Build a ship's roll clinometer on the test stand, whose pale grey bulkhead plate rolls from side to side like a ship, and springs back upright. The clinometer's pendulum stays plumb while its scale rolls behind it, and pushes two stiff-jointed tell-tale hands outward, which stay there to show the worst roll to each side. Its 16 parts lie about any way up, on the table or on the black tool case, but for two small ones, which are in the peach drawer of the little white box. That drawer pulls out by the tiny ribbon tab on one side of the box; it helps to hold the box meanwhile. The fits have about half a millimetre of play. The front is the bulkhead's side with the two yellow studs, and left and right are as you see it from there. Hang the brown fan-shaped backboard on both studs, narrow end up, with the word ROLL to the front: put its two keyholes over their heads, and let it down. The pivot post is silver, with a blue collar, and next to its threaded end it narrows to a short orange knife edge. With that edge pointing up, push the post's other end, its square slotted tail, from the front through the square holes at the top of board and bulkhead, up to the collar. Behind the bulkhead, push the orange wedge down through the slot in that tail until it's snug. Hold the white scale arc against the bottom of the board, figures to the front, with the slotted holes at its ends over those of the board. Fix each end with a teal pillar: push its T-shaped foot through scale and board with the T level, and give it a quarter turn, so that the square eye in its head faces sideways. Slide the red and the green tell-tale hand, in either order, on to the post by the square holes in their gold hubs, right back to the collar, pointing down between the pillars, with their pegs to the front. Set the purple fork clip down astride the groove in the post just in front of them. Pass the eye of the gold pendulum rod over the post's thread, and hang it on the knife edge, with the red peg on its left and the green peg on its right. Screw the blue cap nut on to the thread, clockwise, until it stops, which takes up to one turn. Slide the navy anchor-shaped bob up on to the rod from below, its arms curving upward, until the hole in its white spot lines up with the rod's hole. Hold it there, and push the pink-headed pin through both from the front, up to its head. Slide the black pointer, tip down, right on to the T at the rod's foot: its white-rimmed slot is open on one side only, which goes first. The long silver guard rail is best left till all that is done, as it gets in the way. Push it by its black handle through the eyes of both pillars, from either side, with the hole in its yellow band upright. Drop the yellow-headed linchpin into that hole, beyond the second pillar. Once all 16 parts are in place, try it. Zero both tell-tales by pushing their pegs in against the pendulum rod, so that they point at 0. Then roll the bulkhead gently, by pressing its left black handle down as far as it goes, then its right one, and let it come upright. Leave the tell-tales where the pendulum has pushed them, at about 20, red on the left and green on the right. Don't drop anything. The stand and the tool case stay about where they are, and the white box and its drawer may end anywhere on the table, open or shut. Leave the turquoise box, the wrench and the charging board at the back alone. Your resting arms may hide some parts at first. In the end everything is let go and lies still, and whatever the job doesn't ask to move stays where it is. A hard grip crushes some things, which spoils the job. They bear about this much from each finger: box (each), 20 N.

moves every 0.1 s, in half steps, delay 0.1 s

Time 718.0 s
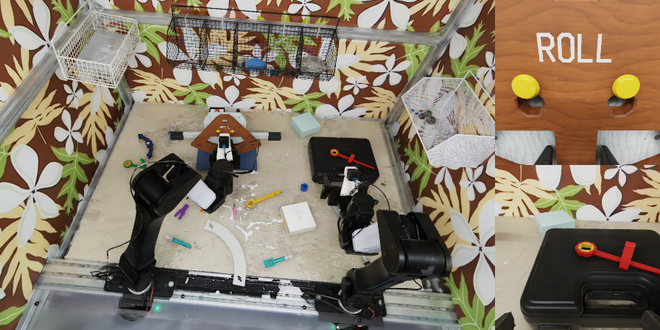C556 R582695373502520598600498498095 L485689405499501600600501501037

L501488458
L505474457506500496500
L501462466507498491500
L498456474509498491500
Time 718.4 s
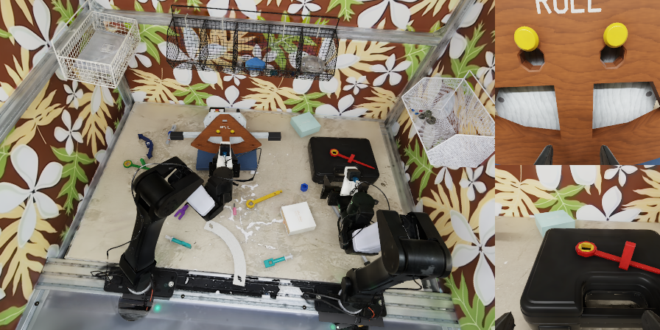C556 R582695373502520598600498498095 L485693398501504600600504499037

L498458478509496491500
L498464480509496491500
L500466480509498491500
L500466480507498491500
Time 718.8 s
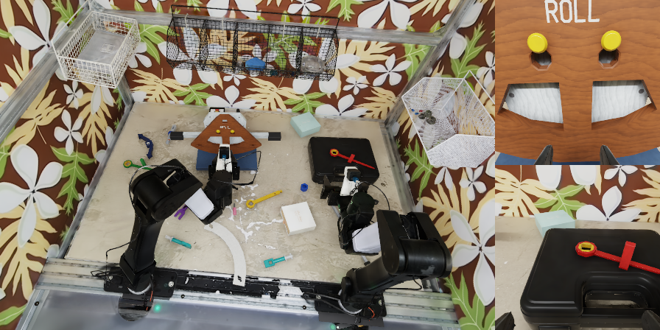C556 R582695373502520598600498498095 L485692395500503600600504500037

L498466480507498493500
L501464486507498491500
L501466492507498491500
L500466496507498493500
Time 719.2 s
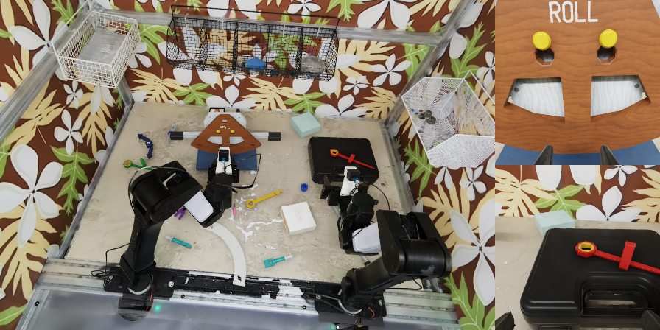C556 R582695373502520598600498498095 L485692394500503600600504500037

L500468496507498493500
L502468496507498493500
L502468496507498493500
L502472498507498493500
L500482498504498496500
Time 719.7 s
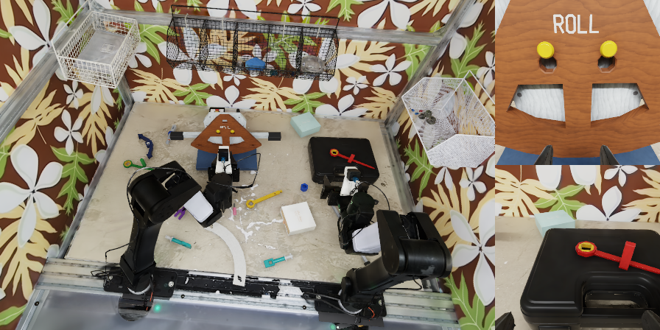C556 R582695373502520598600498498095 L485689393499501600600501501037

L500492500
hold
hold
hold
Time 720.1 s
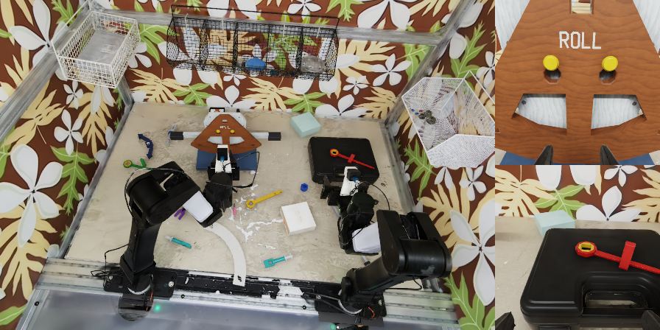C556 R582695373502520598600498498095 L484687393499500600600500501037

hold
hold
hold
hold
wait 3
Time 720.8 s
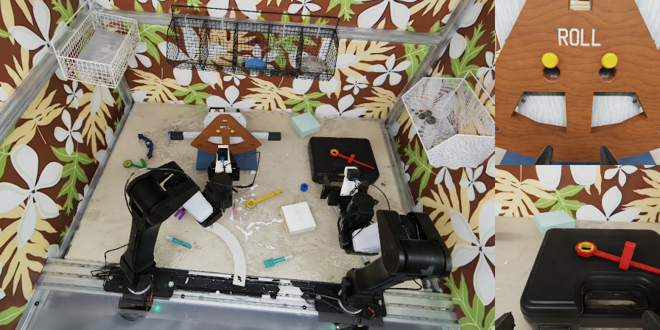C556 R582695373502520598600498498095 L484688393499500600600501501037

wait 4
L496484504504502500500
L495466508506502500500
L491424517514504501500
L494388521520508500500
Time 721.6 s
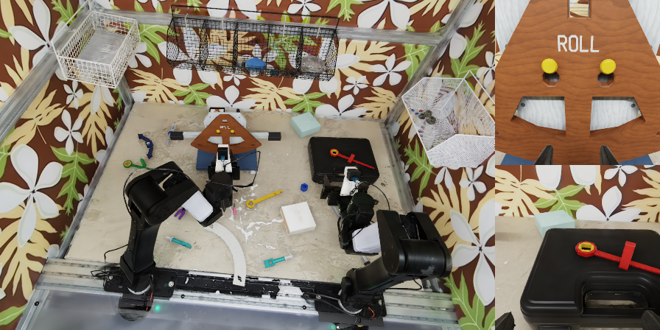C556 R582695373502520598600498498095 L485684393499498600600500501037

L490364529524508502500
L492358529525510506500
L496362528525512510500
L498368528523514512500
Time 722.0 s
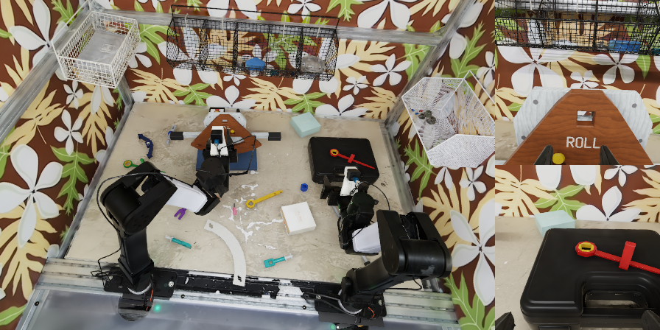C556 R582695373502520598600498498095 L482659397501482598600496498037

L500370528523514512500
L502370528523514514500
L504368528523514514505
L504368528521514514505
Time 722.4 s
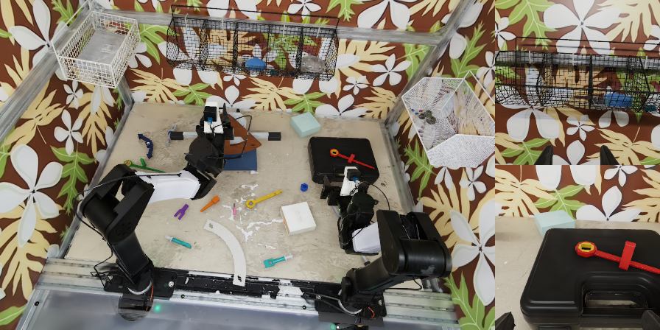C556 R582695373502520598600498498095 L481635402505468595600497494039

L498376524517514515500
L491386519513512515500
L470440506495506518500
L454488496480500522500
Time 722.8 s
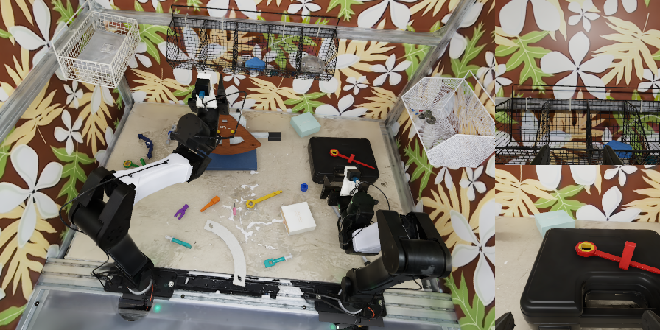C556 R582695373502520598600498498095 L477614404509459591600500490042

L439536489466496523500
L435566487458492523500
L450584496458494521500
L450594498453494520500
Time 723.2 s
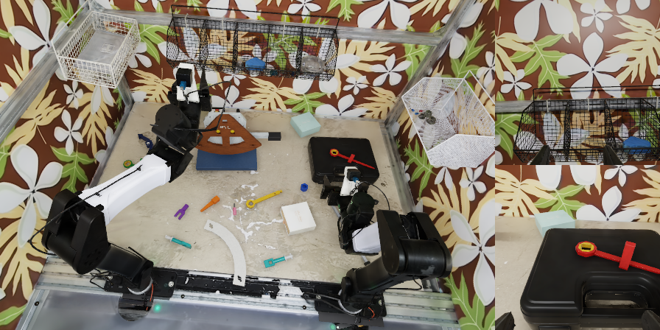C556 R582695373502520598600498498095 L466613400507470595600507495042

L446598496451492520500
L445590492455492518500
L441584487457492516500
L439586485455492516500
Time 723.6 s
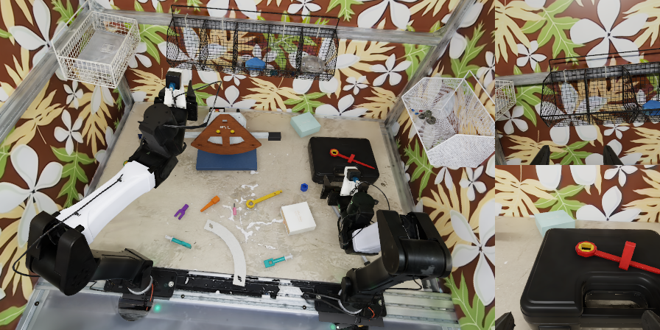C556 R582695373502520598600498498095 L457620397503488599599514499042

L443586489457492514500
L441588487455492514500
L438588483453492514500
L445578484457492514500
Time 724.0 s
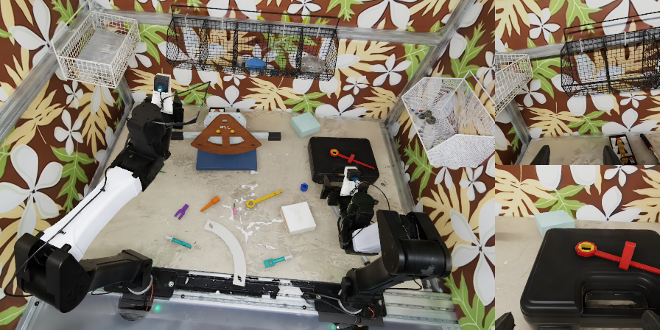C556 R582695373502520598600498498095 L446629394496507600598521502042

L440570479459492511500
L438562477461490511500
L440550479465492509500
L440548477465492511500
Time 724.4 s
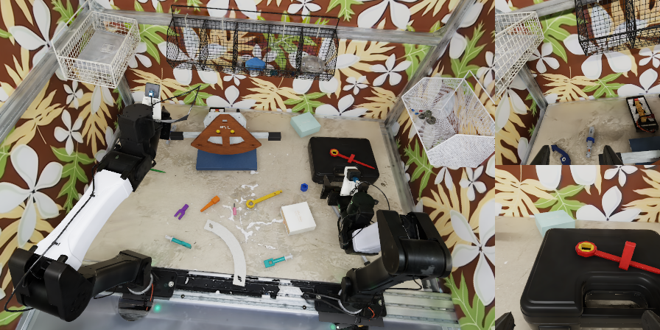C556 R582695373502520598600498498095 L435638391488525596596527504042

L436550475463492511500
L442548477467492513500
L440550475465492513500
L438550473463492513500
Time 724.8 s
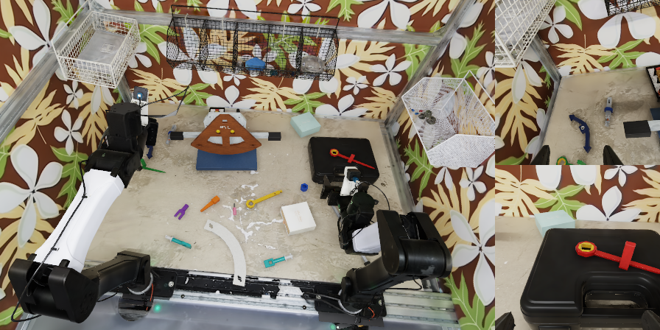C556 R582695373502520598600498498095 L425645387481540589594533505042

L440542475467494511500
L438546475465492513500
L438554475461494513500
L442552481463494511500
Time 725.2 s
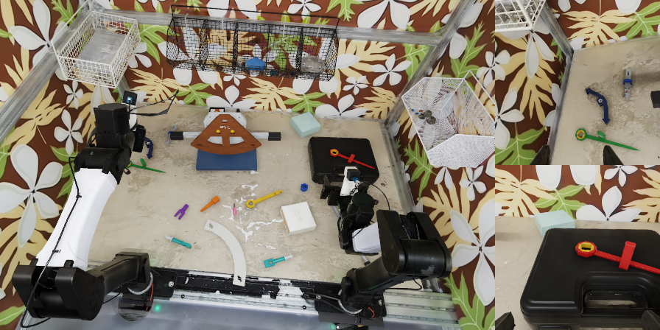C556 R582695373502520598600498498095 L414650382472552581592540506042

L438554479461492511500
L436554477461492513500
L440550477465494511500
L438550475463492511500
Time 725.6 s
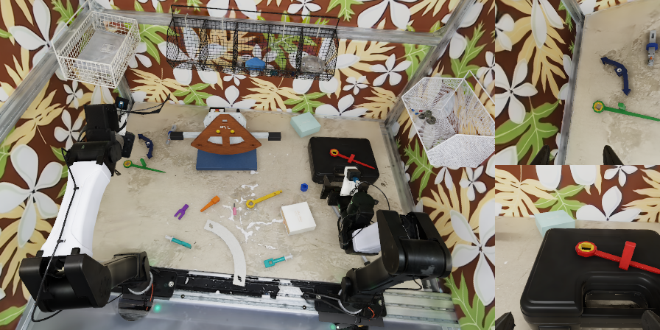C556 R582695373502520598600498498095 L404657378464564568589546504042

L434550475461492513500
L438544479465492511500
L441554485467492509500
L443558491466492507500
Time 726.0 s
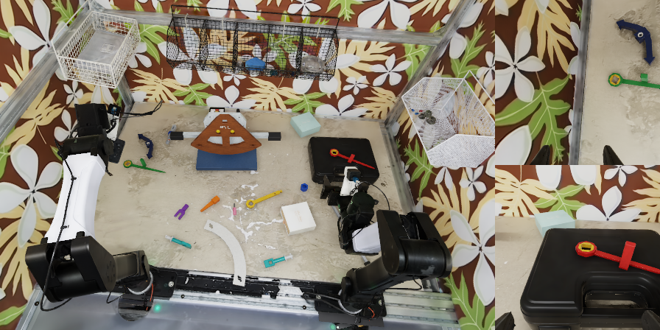C556 R582695373502520598600498498095 L395663375459573555587550499042

L471562516478498500500
L497562540487504493500
L521560559499506486500
L518544551503506488500
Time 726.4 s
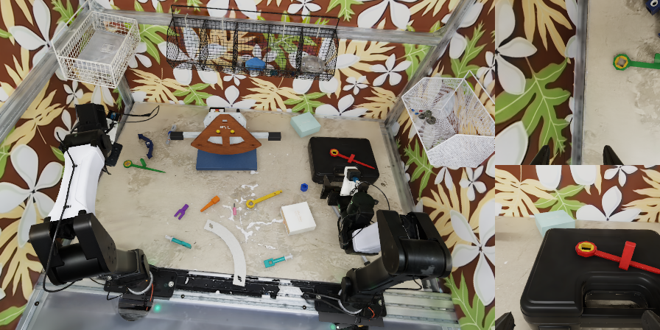C556 R582695373502520598600498498095 L392672378459578547587549495042

L529544558509506483500
L535548561510504479500
L544560573512506475500
L537556559508504479500
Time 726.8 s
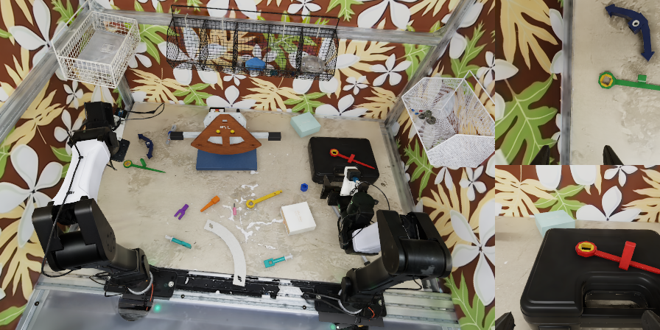C556 R582695373502520598600498498095 L397677386467579551590543493042

L537558559510504477500
L539556563512504477500
L546564573512506473500
L539558557508506477500
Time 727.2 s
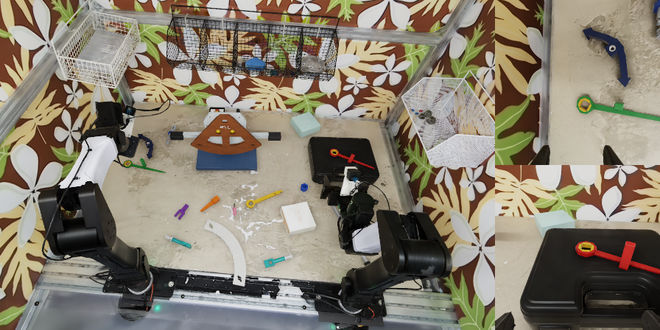C556 R582695373502520598600498498095 L403683395476579556593535491042

L539558557508506477500
L541554561512506475500
L548562572512506473500
L539556557508506477500
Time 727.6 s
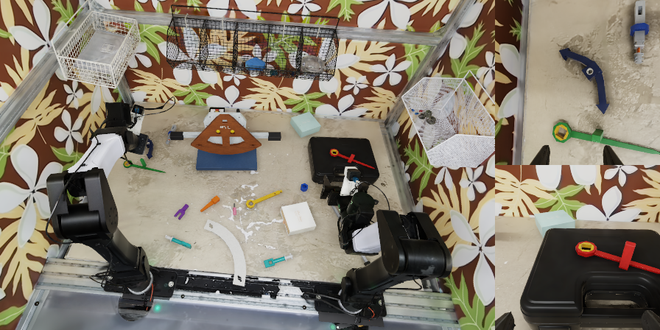C556 R582695373502520598600498498095 L408690403485579560596526489042

L541552559510506477500
L542546567514506477500
L548550576516508473500
L539542563512506477500
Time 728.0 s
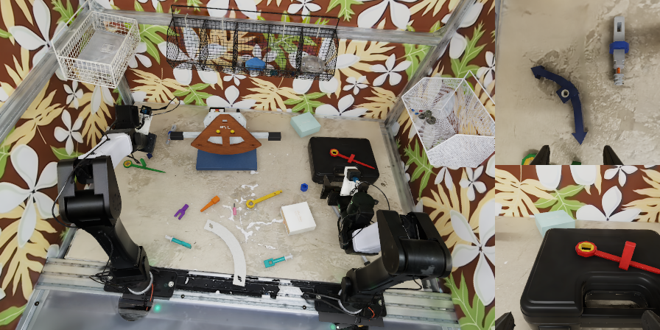C556 R582695373502520598600498498095 L414698411495578562598517487042

L535532563514506479500
L533520562516504481500
L533522562514506481500
L530526552511506483500
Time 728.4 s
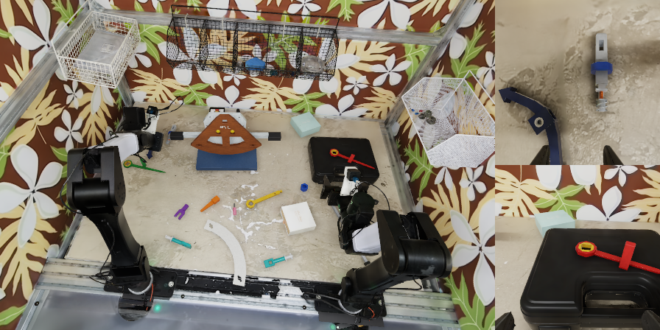C556 R582695373502520598600498498095 L419703418503575566598510485042

L526524544509504483500
L521520536509504485500
L519518533507502487500
L518518529507502489500
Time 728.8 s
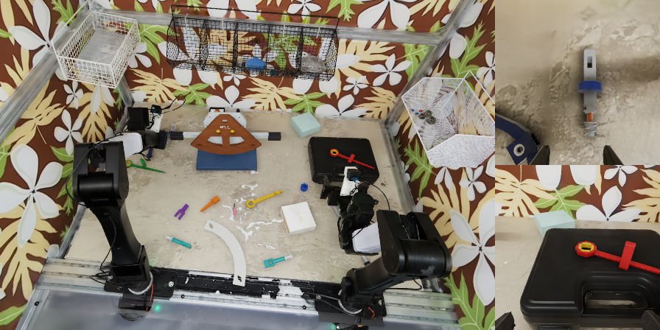C556 R582695373502520598600498498095 L422705422508573568598505483042

L516520529505502490500
L516520527505504490500
L514522527505504490500
L512518521503502492500
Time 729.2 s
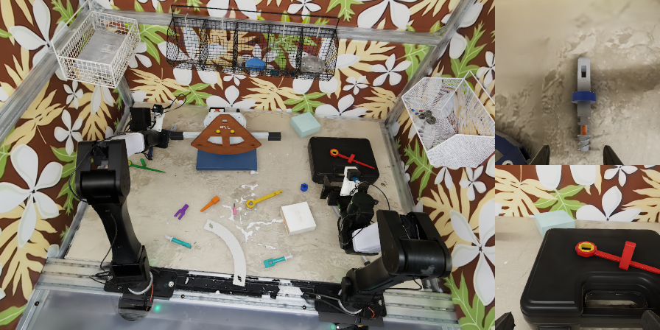C556 R582695373502520598600498498095 L423707425510572569598503482042

L509516515504502494500
L509514513502502494500
L507512511502502494500
L507514509
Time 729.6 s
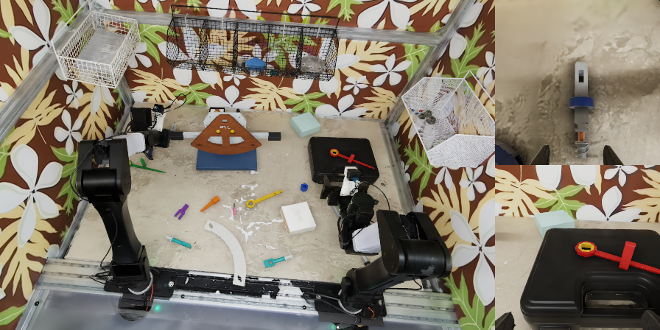C556 R582695373502520598600498498095 L424707426511571570598502482042

L505516510
L505516508
L502508504
hold
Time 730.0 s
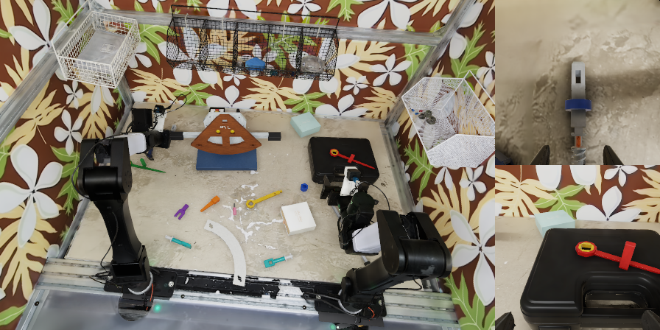C556 R582695373502520598600498498095 L425709427513571569598500481042

L498494504
L498496502
hold
hold
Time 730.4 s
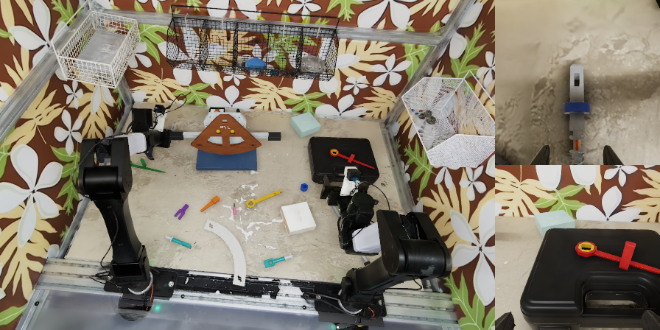C556 R582695373502520598600498498095 L425709427514570570598500481042

hold
L499500510498498502500
L500500524496498502500
L500500550490498503495
L503508562482498503495
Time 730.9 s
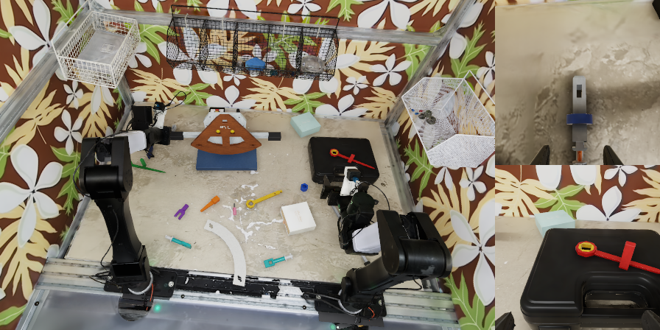C556 R582695373502520598600498498095 L425706433513569571598500481040

L504518550478498504500
L505526532474498504500
L503534516470498504500
L501534512470496504500
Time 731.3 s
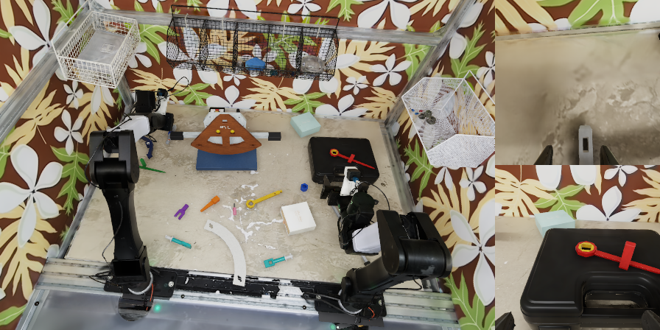C556 R582695373502520598600498498095 L426704445513571569598500481037

L500532496474496504500
L502532472470496506493
L503530458468498507493
L505526457468498507500
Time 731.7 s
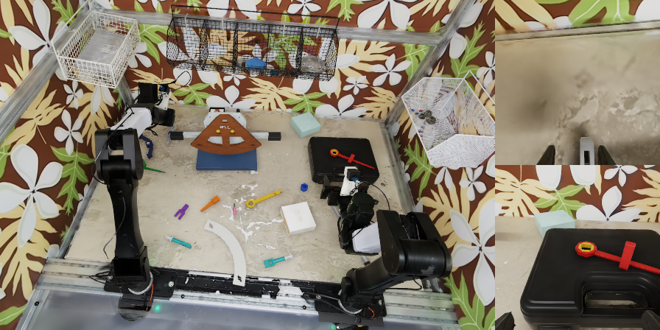C556 R582695373502520598600498498095 L426704446512577563598500481031

L503526462472498506500
L501530462474498506500
L499532460476498506500
L499530460478498506500
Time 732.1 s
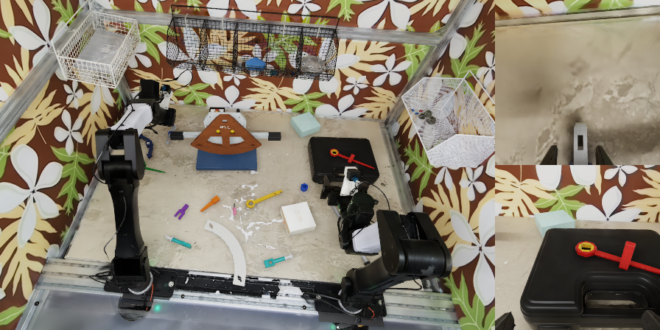C556 R582695373502520598600498498095 L427704443512581557598499481031

L499524466480498506500
L500520472484498505500
L500516478488498505500
L499512482490498505500
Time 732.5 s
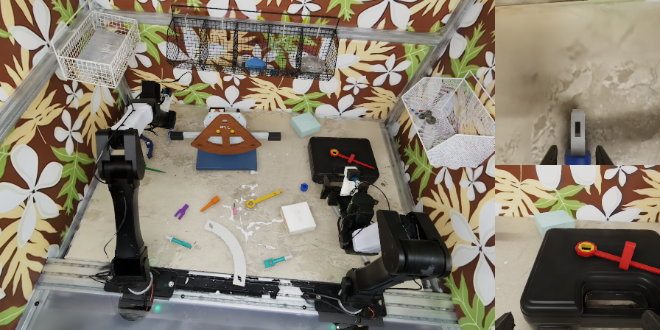C556 R582695373502520598600498498095 L427706441511584553598499482031

L497510484492498505500
L497512484492498505500
L499510486494500502500
L499506490
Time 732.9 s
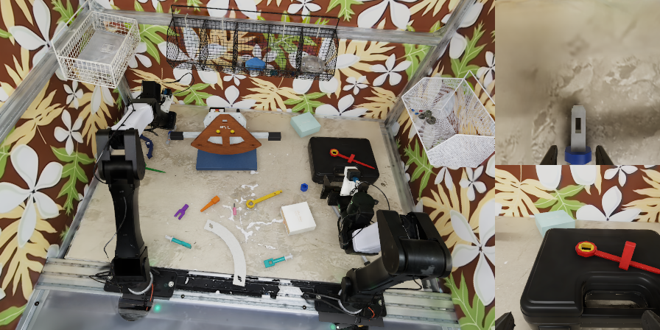C556 R582695373502520598600498498095 L427706440510585552598500482031

L499506492
L500504494
L500502496
L500502496
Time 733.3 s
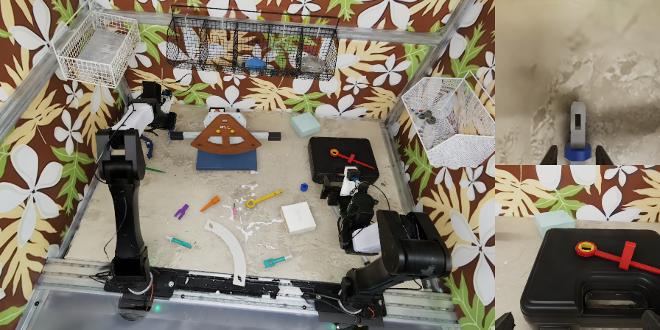C556 R582695373502520598600498498095 L427707439509586551598500482031

hold
hold
L500496502
L500494502
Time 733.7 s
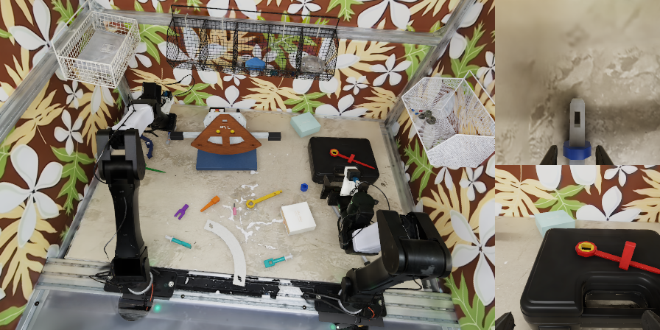C556 R582695373502520598600498498095 L427708438509586550598500482031

L500494502
L500494502
L500494502
L500494502
L501504508
L503512516
L504524524
L504534530
L505542534
L506538526
L506532524
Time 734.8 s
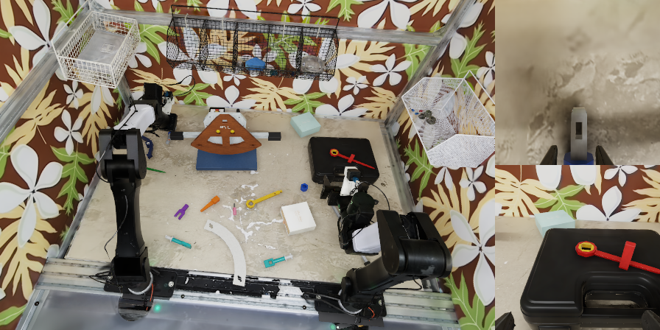C556 R582695373502520598600498498095 L427711441509586550598500482031

L506524526
L506524528
L506528526
L506528522
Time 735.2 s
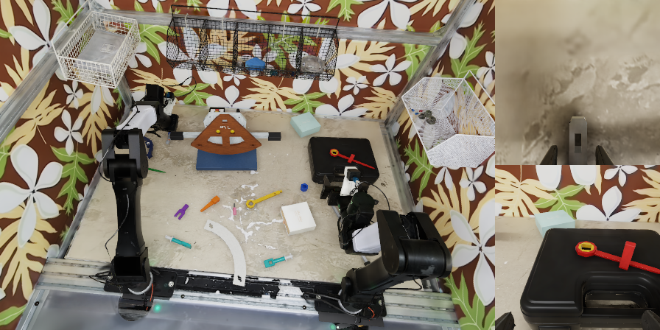C556 R582695373502520598600498498095 L427713442510586550598500482031

L504528522
L504526522
L504522520
L503520518
